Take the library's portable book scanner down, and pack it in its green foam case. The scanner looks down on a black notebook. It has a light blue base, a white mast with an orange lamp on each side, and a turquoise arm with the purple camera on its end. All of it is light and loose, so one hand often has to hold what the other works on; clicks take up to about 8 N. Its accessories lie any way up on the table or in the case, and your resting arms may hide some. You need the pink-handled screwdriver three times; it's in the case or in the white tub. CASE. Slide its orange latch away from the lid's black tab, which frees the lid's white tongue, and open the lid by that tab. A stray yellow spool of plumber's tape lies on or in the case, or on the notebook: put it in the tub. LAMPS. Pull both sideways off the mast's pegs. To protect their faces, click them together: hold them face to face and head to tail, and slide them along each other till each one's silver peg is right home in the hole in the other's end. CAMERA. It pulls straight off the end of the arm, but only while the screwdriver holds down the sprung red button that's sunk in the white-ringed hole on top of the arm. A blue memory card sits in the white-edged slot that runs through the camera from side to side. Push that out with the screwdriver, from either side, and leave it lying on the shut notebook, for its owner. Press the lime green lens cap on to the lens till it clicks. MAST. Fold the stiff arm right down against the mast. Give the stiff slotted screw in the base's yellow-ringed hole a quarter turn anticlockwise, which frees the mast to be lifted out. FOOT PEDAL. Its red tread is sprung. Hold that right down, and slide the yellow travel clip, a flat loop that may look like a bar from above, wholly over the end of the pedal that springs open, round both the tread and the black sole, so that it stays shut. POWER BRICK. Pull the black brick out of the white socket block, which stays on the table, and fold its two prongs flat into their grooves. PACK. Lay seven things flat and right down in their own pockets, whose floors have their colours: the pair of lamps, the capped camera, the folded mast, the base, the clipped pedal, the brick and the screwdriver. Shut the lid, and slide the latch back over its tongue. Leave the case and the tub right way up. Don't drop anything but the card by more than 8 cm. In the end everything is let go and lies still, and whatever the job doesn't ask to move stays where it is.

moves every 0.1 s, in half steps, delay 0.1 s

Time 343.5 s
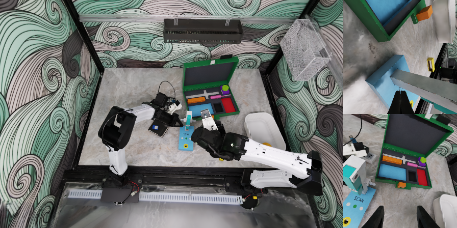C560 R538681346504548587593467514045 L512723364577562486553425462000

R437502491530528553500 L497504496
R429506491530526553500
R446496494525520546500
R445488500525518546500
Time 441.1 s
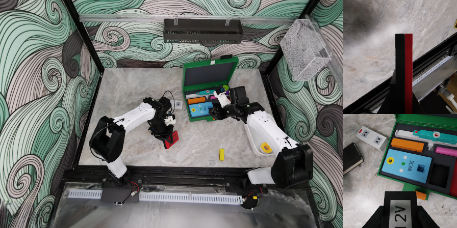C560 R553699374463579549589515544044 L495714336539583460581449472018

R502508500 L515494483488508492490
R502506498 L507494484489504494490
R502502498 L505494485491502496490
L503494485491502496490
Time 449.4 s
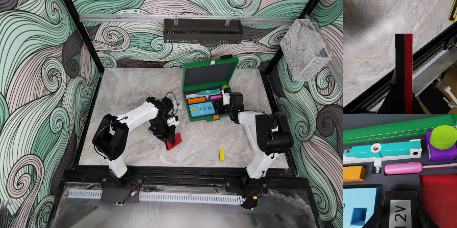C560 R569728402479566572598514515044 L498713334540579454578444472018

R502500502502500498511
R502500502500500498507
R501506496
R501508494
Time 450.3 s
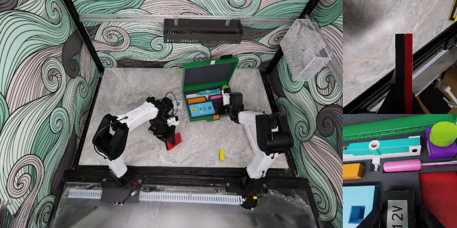C560 R569727401480568570598513515049 L498713334540579454578444472018

R495446430510490488489
R497478442502492489500
R499492449500494490468
R500494455500496492468
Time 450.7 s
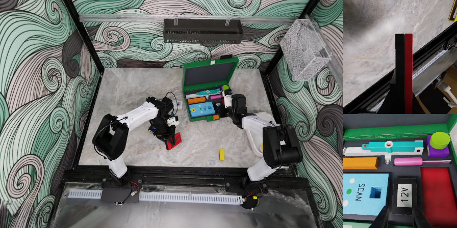C560 R568720393480566572598508520023 L498713334540579454578444472018

R499490451502496491488
R499484462505496493500
R498482470505496495500
R499486474505496495500
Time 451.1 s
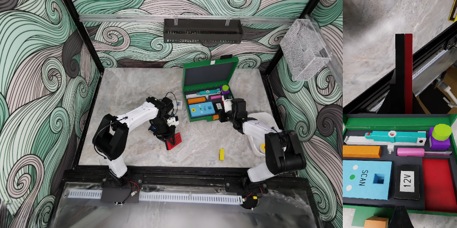C560 R568720387481567572597504522000 L498713334540579454578444472018

R498488476503496495500
R498488476503496495500
R498486476
R500486478
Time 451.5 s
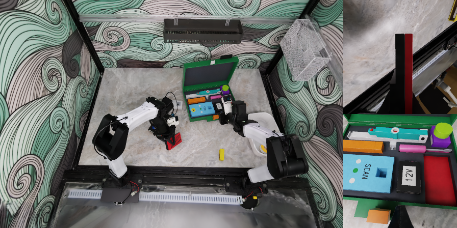C560 R568720383481567572597501524000 L498713334540579454578444472018

R499488484
R500490488
R498490490
R500490492
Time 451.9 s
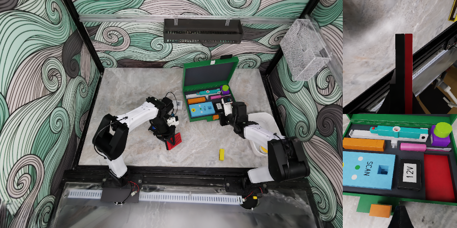C560 R567720382481567572597501524000 L498713334540579454578444472018

R499488494
R499488494
R499490494
R499496496
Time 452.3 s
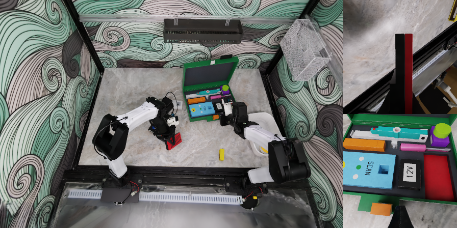C560 R567719381481566572597500525000 L498713334540579454578444472018

hold
hold
hold
hold
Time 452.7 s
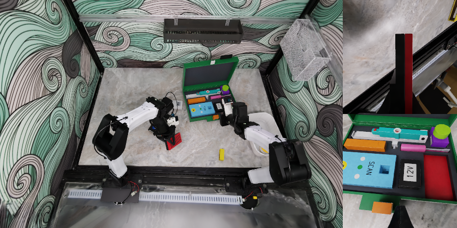C560 R567719381481566572597500525000 L498713334540579454578444472018

R500518500
R500536500
R498544502
R495540507
R488518512506500501500
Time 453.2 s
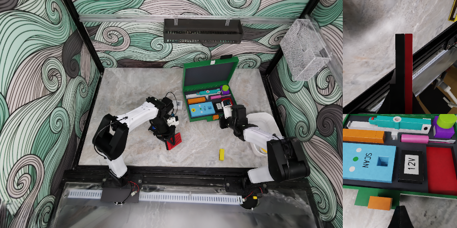C560 R568724379482569570597501525000 L498713334540579454578444472018

R480500514510500500500
R472492513509500502500
R471496509507502503500
R475500507503504504500
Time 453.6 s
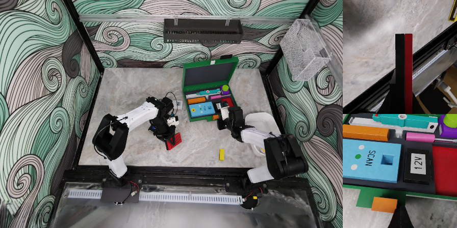C560 R565726379482568571597498526000 L498713334540579454578444472018

R479500508
R481500508503502506500
R479500508
R475500507
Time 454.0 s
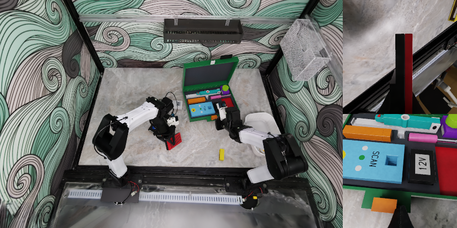C560 R563726379483567572597497525000 L498713334540579454578444472018

R472500505
R477500506
R483500507
R487500508
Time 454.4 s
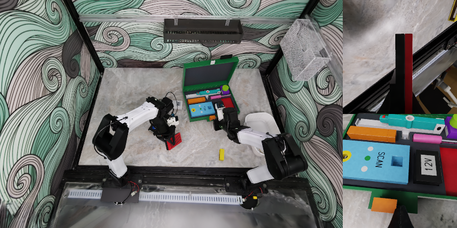C560 R560726378483567572597497525000 L498713334540579454578444472018

R489500508
R489500508
R489498508
R491496508
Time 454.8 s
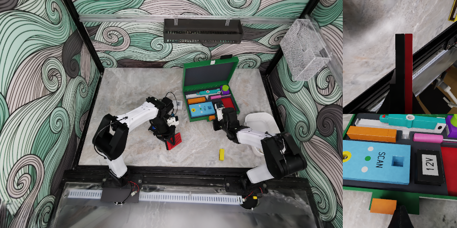C560 R560726379483567572597498524000 L498713334540579454578444472018

R493494505
R495492505
R495492505
R495492505
R497494505
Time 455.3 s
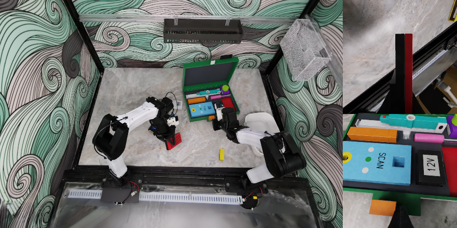C560 R559726379483567573597499524000 L498713334540579454578444472018

R498498502
R498500500
hold
R509472494
R520444486
